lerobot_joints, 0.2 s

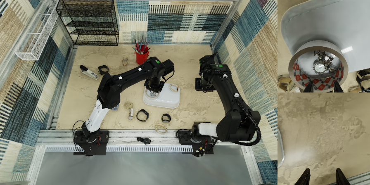R joints 2 72 63 -70 14 9, 239 -339 155, 18 -24 -95, -18 -96 20, 36. L joints -56 127 120 -81 -1 -31, 247 -59 117, 2 -3 -100, -42 -91 2, 28. Camera -180 25 892, 47 0 -88, 0 -100 0
{"right_j1.pos": 1.8, "right_j2.pos": 71.7, "right_j3.pos": 63.1, "right_j4.pos": -69.7, "right_j5.pos": 13.9, "right_j6.pos": 9.3, "right_grip.pos": 39, "left_j1.pos": -56.5, "left_j2.pos": 126.7, "left_j3.pos": 120.3, "left_j4.pos": -81.2, "left_j5.pos": -0.9, "left_j6.pos": -31.1, "left_grip.pos": 30}

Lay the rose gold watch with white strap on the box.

{"right_j1.pos": 13.0, "right_j2.pos": 71.4, "right_j3.pos": 62.9, "right_j4.pos": -73.1, "right_j5.pos": 15.5, "right_j6.pos": 20.5, "right_grip.pos": 52, "left_j1.pos": -55.4, "left_j2.pos": 115.6, "left_j3.pos": 113.1, "left_j4.pos": -80.7, "left_j5.pos": -0.6, "left_j6.pos": -27.2, "left_grip.pos": 39}
